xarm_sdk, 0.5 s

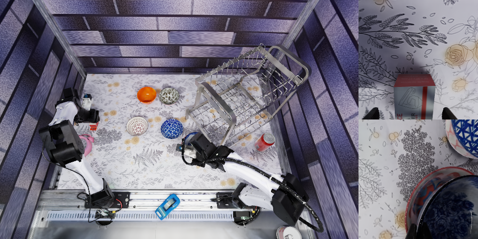R 198 -93 80, 33 34 -88, 93 -27 25, 6. L 399 447 38, 23 -2 -97, -1 -100 1, 65. Camera -86 -17 980, 46 -1 -89, 0 -100 1
right.set_servo_cartesian([198.1, -92.5, 79.7, 164.4, -23.7, 80.3])
right.set_gripper_position(56)
left.set_servo_cartesian([398.8, 446.8, 38.5, 179.2, -13.5, -0.6])
left.set_gripper_position(595)

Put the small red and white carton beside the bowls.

right.set_servo_cartesian([202.4, -84.4, 71.7, 163.5, -25.3, 81.8])
right.set_gripper_position(0)
left.set_servo_cartesian([400.7, 446.3, 19.5, 179.6, -14.2, -0.7])
left.set_gripper_position(589)
